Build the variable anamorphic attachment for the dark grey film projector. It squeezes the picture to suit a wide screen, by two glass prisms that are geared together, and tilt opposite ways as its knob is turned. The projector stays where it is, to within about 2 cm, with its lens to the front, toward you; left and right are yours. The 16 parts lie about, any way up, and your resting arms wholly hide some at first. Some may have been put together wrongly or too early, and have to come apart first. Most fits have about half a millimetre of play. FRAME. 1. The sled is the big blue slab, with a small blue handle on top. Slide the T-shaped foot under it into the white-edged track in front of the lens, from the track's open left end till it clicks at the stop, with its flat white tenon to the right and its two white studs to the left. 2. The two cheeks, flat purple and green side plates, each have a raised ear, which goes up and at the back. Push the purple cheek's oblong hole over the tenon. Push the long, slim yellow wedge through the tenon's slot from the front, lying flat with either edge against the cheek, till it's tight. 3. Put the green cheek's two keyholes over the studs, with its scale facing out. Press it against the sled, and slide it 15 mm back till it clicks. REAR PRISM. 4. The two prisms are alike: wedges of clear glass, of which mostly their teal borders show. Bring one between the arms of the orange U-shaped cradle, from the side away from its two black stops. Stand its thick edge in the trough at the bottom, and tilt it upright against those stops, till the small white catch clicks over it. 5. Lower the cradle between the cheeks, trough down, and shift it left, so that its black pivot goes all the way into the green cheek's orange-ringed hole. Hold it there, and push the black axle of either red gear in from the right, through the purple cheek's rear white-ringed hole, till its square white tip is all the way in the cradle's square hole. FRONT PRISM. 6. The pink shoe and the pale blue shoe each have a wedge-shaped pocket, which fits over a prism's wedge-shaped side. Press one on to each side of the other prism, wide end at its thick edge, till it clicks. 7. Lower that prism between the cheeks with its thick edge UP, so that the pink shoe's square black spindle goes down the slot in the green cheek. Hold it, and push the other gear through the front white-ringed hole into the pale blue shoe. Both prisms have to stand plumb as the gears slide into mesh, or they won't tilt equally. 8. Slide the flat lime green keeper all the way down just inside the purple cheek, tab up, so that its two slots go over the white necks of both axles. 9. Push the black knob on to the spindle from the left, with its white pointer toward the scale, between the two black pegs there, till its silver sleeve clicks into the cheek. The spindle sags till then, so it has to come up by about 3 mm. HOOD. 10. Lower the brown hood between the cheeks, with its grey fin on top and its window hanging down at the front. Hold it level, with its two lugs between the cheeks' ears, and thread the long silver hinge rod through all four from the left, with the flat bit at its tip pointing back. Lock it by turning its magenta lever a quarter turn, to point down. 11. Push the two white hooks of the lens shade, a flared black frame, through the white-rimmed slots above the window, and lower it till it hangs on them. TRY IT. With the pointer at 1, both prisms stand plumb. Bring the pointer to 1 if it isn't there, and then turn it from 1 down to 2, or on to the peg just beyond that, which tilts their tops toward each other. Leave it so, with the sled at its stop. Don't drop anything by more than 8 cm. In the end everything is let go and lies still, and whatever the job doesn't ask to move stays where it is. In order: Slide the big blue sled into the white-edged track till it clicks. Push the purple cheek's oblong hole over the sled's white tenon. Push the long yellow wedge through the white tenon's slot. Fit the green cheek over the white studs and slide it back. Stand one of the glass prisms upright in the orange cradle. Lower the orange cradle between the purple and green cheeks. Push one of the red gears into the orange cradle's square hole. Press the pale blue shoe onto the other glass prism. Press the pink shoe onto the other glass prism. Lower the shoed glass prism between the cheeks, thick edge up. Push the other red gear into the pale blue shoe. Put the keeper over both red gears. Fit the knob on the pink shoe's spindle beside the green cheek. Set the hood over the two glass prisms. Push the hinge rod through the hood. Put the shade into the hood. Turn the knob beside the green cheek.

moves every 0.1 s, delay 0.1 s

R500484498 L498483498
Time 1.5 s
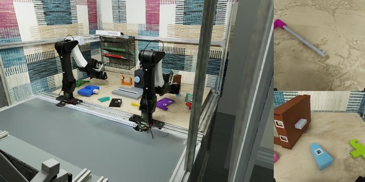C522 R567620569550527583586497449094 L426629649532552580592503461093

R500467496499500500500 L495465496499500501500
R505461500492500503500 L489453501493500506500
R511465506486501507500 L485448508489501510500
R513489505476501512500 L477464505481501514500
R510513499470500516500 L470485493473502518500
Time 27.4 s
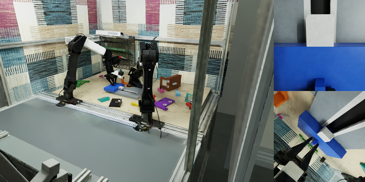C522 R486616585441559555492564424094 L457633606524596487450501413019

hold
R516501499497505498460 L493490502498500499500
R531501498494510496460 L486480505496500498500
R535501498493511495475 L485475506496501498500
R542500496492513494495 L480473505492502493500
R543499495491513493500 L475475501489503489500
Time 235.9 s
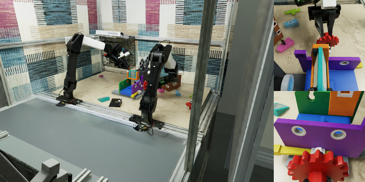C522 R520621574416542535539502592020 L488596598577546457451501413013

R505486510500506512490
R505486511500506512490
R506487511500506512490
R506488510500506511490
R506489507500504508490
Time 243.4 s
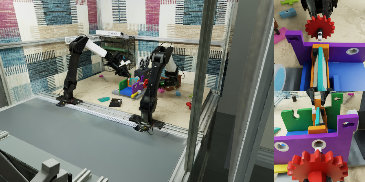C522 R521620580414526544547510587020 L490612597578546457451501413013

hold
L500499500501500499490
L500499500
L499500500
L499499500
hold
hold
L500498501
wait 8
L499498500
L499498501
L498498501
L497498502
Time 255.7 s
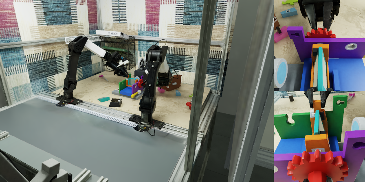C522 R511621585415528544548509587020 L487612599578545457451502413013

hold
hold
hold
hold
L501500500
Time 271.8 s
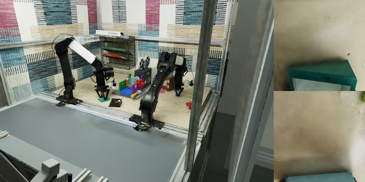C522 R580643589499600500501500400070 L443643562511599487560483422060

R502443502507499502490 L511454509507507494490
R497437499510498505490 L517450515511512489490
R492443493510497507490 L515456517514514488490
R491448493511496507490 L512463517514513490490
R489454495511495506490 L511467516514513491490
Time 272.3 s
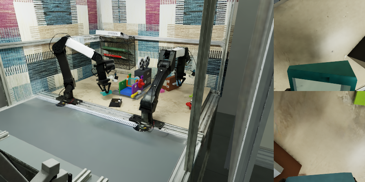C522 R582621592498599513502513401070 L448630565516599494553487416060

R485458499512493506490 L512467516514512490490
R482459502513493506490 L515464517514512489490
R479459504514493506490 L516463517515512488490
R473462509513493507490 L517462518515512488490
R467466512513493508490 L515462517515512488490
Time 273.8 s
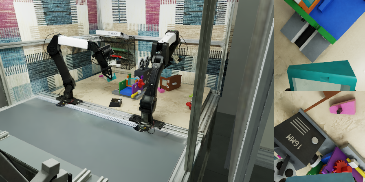C522 R548589598468586540513546412070 L456606579537589526521519404060

R452496514504496513490 L511446519520508488490
R451495512503495513490 L508449517518506488490
R451494510503495513490 L506453515517505489490
R451493509503495513490 L505455514515504489490
R451494506502495514490 L506458512513503489490
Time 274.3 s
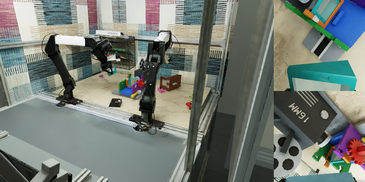C522 R529587600454580538512548413070 L458596584544582537513535407060

R450493504502495514490 L506460511511502489490
R450493503502494514490 L505463510510502489490
R450493501501494514490 L505466508508501490490
R450493499500494514490 L505468507507500490490
R451493498500494514490 L506470506506500489490
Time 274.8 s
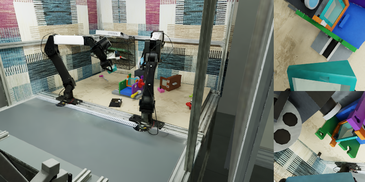C522 R510584599441573534512549414070 L458592586545579541510541409060

R451493495499493514490 L505472505505500490490
R452492493499493514490 L505473505505500490490
R452492491498493514490 L505473505504500490490
R452492488497493514490 L505475504504499490490
R454492487497493514490 L506481503503499492490
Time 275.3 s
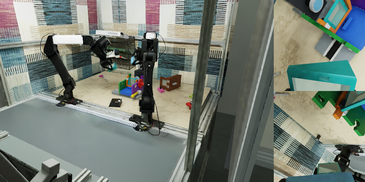C522 R492581595429566525513548413070 L458588586548576543511543411060

R459493488497493513490 L505491502502499495490
R467495491498495512490 L504498501
R473496493498495510490 L502501501
R477497494498496509490 L501502500
R479496495498496508490 L500503500
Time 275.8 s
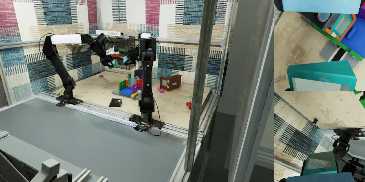C522 R480579589421559517514545412070 L459584587553572545515545412060

R481497495499496507490 L500503500
R483498495499497507490 L500503500
R485499495499497506490 L500503500
R486499496499497506490 L500503499
R486499497499497506490 L500503500
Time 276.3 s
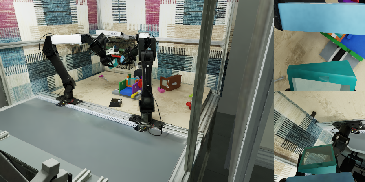C522 R475578586418556514515544411070 L459584587553572546515545412060

R486500496499497506490 L500503500
R489500497499497505490 L500503500
R491500499500498504490 L500503500
R493499500500498504490 L500503499
R494500501500498504490 L499502499
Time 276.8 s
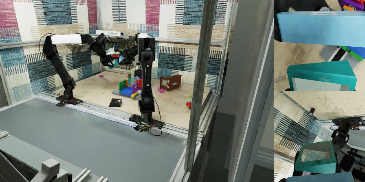C522 R473578585417554512515543411070 L460584587552572545515545412060

R494500501501498504490 L499502500
R494500501501498504490 L499502500
R495501501500499503490
R496501500
R498501500
hold
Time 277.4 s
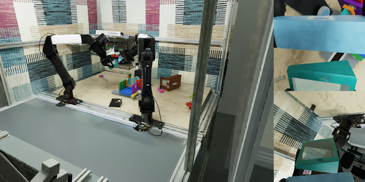C522 R471578585415551511515544411070 L459585587552572545514545412060

hold
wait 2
R498501500
R495502500
R493503501
R493504501501499499490
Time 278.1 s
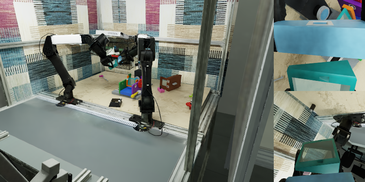C522 R470578585415551511515543411070 L459585587552572545514545412060

R494504503
R494504503
R496505503
R499504503
R501503503
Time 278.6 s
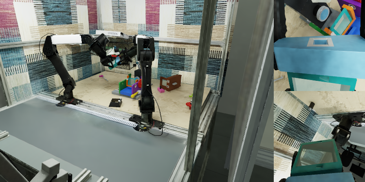C522 R467579585414550509516544412070 L459585587552572545514545412060

R502502503
R502502503
R502503502
R502503502
R502502502
R502502501
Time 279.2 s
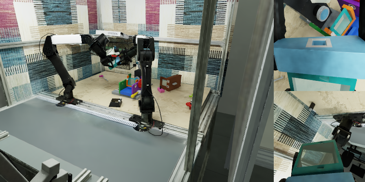C522 R467579586414551510516544412070 L459585587552572545514545412060

R501501501
hold
hold
hold
R499501500
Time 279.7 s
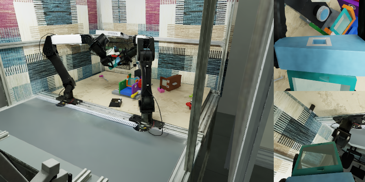C522 R467580586415552511516544412070 L459585587552572545514545412060

R498502500
R497503501
R496503501
R495503500
R494504500
R494504500
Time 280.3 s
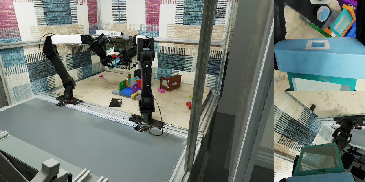C522 R467580586415552511516544412070 L459585587552572545514545412060

R495504500
R495503500
R495503500
R496502500
R497501500 L501498500
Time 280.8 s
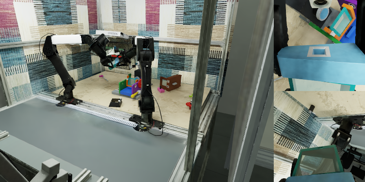C522 R465582586415552510516544411070 L459585587552573545514545412060

R497501500 L501498500
R497501500 L501498500
R497500500 L501498500
L502497500
L502497500
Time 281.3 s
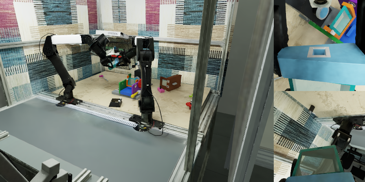C522 R465582586415552511516544412070 L459586587551573545514545412060

L502497500
L502497500
L502497500
L502497500
L502497499
L502497499
R498501499 L502498499
R497503499 L502498500
R496504499499499501490 L502498500
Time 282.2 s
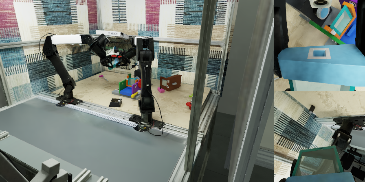C522 R464582586415552511516544412070 L459585587551573545514545412060

R496505499 L502498500
R498504499 L501498500
R498504499 L501498500
R498503499 L502498500
R499503499 L502498500
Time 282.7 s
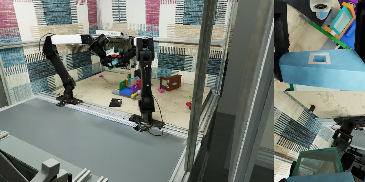C522 R464583586415551511515545412070 L459585587551573545514545412060

R498503499 L502498500
R498503499 L502498500
R499503499 L502498500
R499503499 L502498500
R499503499 L502498500
R499503499 L502498501
R499503499 L502498500
R499503499 L502499500
R499503499 L502499500
R503500500 L502499501
R506497502500501500490 L502499500
R506497501500501500524 L502499500
R506498501500501500524 L502499500
R506498502500501500518
R507498503 L493509501499500505490
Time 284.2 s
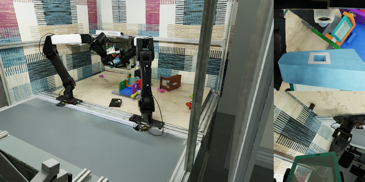C522 R463582586414550510516545412092 L462582587556569545516545412060

R507499504 L489514500499500507490
R507499504 L489514500499500508490
R507499504 L490514499499500507490
R506499504 L491512499499500506490
R504498504 L493509500499500504490
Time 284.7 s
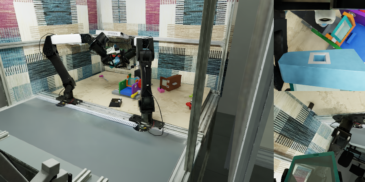C522 R463582585414550509516544412093 L461583587555570545515545412060

R503498503 L496507500499500503490
R502498503 L498504500
R501500502
hold
hold
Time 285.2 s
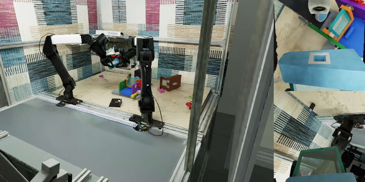C522 R464582586414550510515545412093 L460585587552573544513544411060

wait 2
R507497500
R513492499
R522486496
R527483493
R518489491
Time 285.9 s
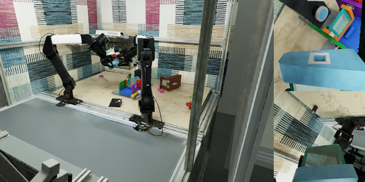C522 R469579587415551513514546413093 L459585587552573544513544411060

R507495489497498501500
R499501489496497502500
R495501491496497502500
R495499493497497502500
R495499494498498502500
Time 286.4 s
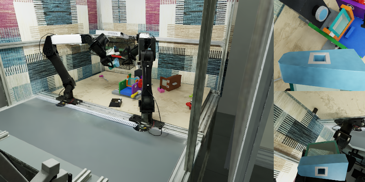C522 R475577587416553514514545412093 L459585587552573544513544411060

R495498495499498502500
R496497496
R497498497
R499499498
hold
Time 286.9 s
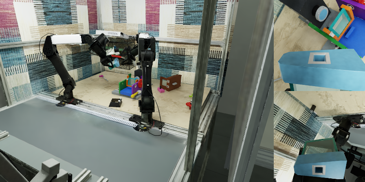C522 R473577586415551511515544412093 L459585587552573544513544411060

hold
hold
R513506505503503494460
R526513511505505488460
R526514511505505488460
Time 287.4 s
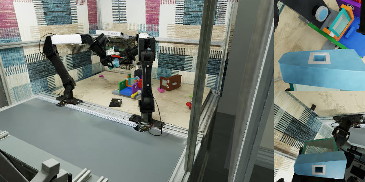C522 R474577586415552512516545412064 L459585587552573544513544411060

R535517513505506484479
R541519514506507481489
R536517512505506482500
R540517513505506481500
R544517512505506479500
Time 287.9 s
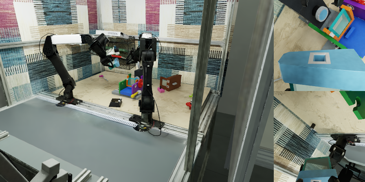C522 R485582589425563520518547414033 L460585587552573544514544411060

R539515511505506481500
R543517511504506480500
R547517510503506478500
R543515508503505480500
R547515507502505479500
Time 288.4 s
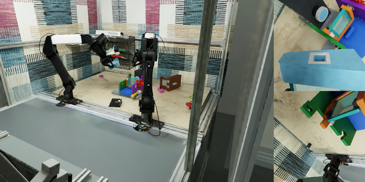C522 R497587592440576527523548415033 L460585587552573544514544411060

R550516507501505478500
R545514506501504480500
R548516506500504479500
R550519505499504477500
R544517504499504480500
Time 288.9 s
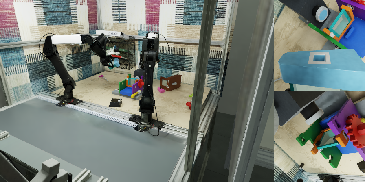C522 R511591593457585530529545415033 L460585587552573544514544411060

R547518504498504478500
R550520505497504476500
R543519505497504479500
R546522506497504478500
R549523508497504475500
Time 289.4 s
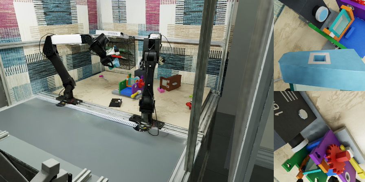C522 R524596594476593529536536414033 L460585587552573544514544411060

R542520507498504479500
R541527509496504478500
R540532511495505476500
R539539516495505473500
R538545518495506471500
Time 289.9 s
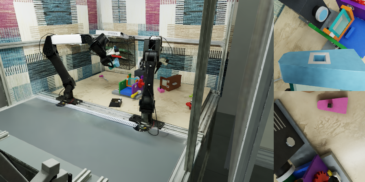C522 R535604596498597526541525412033 L460585587552573544514544411060

R529534515497504477500
R524529516499504477500
R523524516501505478500
R521525516501505479500
R518522513501505482500
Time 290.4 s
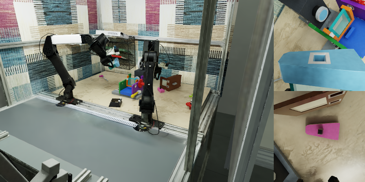C522 R540616600519596522545511411033 L460585587552573544514544411060

R518520510501506484500
R518515508501506485500
R517513508502506485500
R515514506501505487500
R514514505501505487500
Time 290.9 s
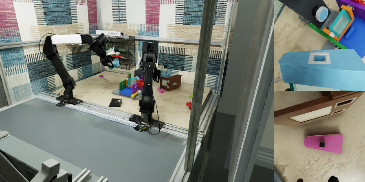C522 R542623603531593522545506411033 L460585587552573544514544411060

R514513505501505488500
R513512505501506488500
R513512504501506489500
R513509502501505490500
R512507501500505492500
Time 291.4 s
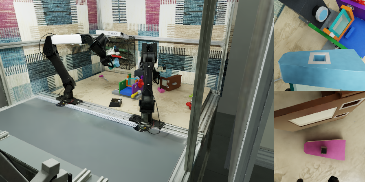C522 R542626604538590522545503411033 L460585587552573544514544411060

R512504501500505493500
R511503501501505493500
R511502501501505493500
R511501501501504493500
R509502501500504495500
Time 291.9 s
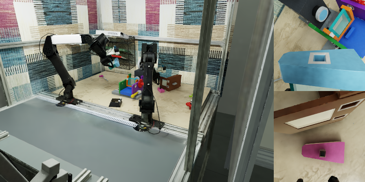C522 R543627604540589521544502410033 L460585587552573544514544411060

R506502500500503496500
R504501500
R502498501
R501497501
R500498500
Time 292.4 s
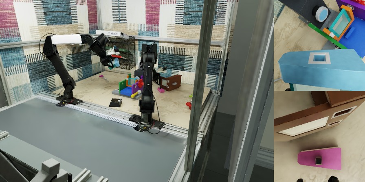C522 R545628604545587520541500409033 L460585587552573544514544411060

hold
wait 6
R505506502
R509511503
R512516503
R512519502
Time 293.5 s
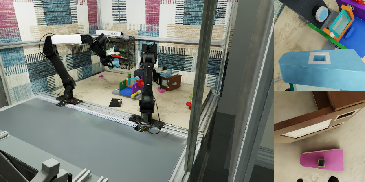C522 R546628606545586522541501409033 L460585587552573544514544411060

R512521501
R509521501
R506519501
R504518501498499502500
R504518501
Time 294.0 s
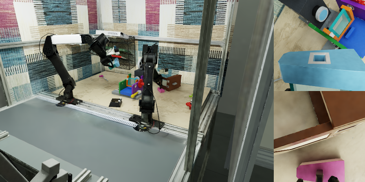C522 R549631607546586522541501409033 L460585587552573544514544411060

R505519500497500502500
R505519499497500502500
R503517498497499502500
R502512499
R501511499
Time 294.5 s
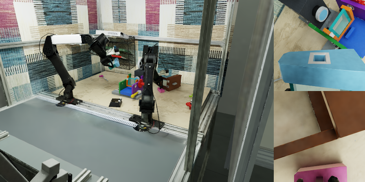C522 R551634607546586521540501408033 L460585587552573544514544411060

R501510498
R501510498
R501510498
R500508498498500501466
R499505499499500501466
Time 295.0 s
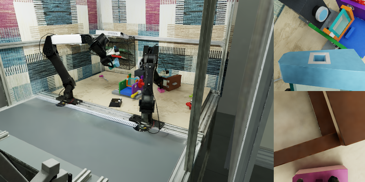C522 R551636607545587521541501409023 L460585587552573544514544411060

R499501499500500500487
R499501499500500500492
R499501499500500500492
R500501499500500500492
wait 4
R495486499500499500492 L505499500495498497490
R491472499500498501492 L509497501491496494490
R490465498 L512496501489495493490
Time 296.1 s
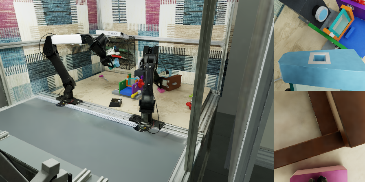C522 R551636607545587520541500409009 L460585587552573544514543411060

R492450503503492501492 L516491499486494490490
R493438510507486502492 L520485497483493487490
R495438512508485501492 L518484497485494487490
R497431515511482500492 L520483497484494486490
R498431517512479500492 L521484496482493486490
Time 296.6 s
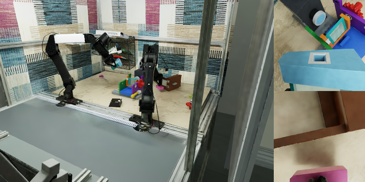C522 R548629607539589523551500414009 L464585588554576537524528407060

R499431516512476499492 L524482497479492485490
R500428518514475497492 L526481497478492484490
R498425519516474495492 L526480496477492484490
R497423519517473494492 L526479496476493484490
R496421518518473493492 L526477497476493484490
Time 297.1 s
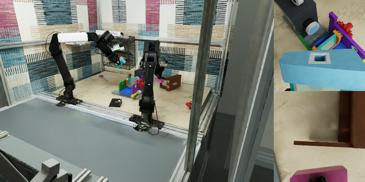C522 R548615610529588538572505431009 L471583589561575526537502407060

R496420516519474492492 L525476497476493484490
R494420512520474491492 L525476497476494484490
R492419509521474490492 L524475497476494485490
R489419505521475489492 L524474499475495485490
R488422501521475488492 L524473499475495485490
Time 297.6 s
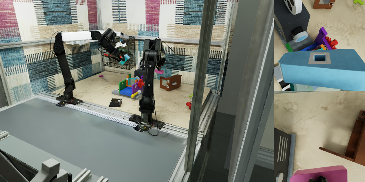C522 R546597613520580557590508457009 L478579591569571514546472416060

R485428495520476487492 L523472499475496485490
R484432491520477487492 L522471499475496486490
R481433487520477486492 L521470499475497486490
R478432484522478486492 L520470500475497486490
R475433480523478486492 L519470500474498486490
